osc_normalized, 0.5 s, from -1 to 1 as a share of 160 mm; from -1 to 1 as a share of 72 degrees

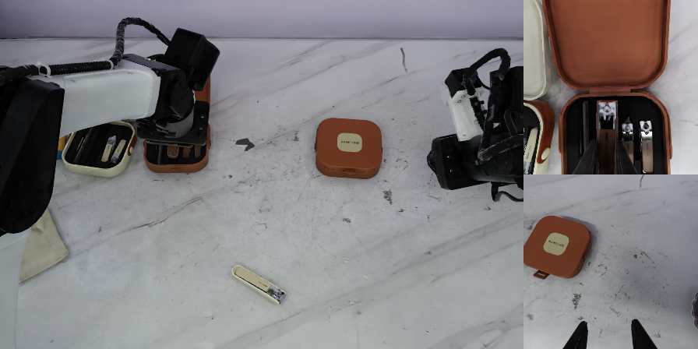R 368 -259 108, 61 16 -78, 25 -97 0, 38. L 471 151 41, 48 14 -87, 0 -99 -16, 17. Camera -119 -3 724, 59 1 -80, 1 -100 -1

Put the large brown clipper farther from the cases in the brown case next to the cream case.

[0.000, 0.000, 0.000, 0.000, 0.000, 0.000, 0.18, 0.001, 0.000, 0.002, 0.000, 0.000, 0.000, 0.77]
